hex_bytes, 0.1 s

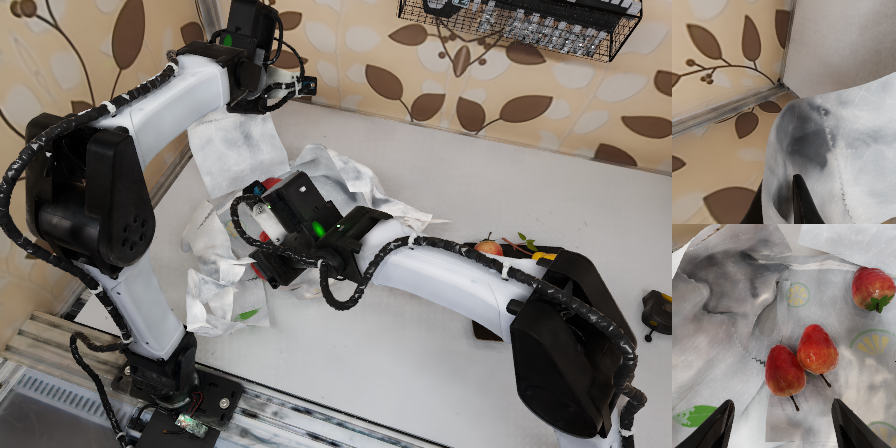R -99 596 392, -49 75 45, 68 1 74, 69. L -160 472 668, -18 61 77, -5 77 -63, 13. Camera 710, 0 80 60, 100 0 0

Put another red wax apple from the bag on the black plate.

7AC7F08877CC7B283232C800800800800800800FFF
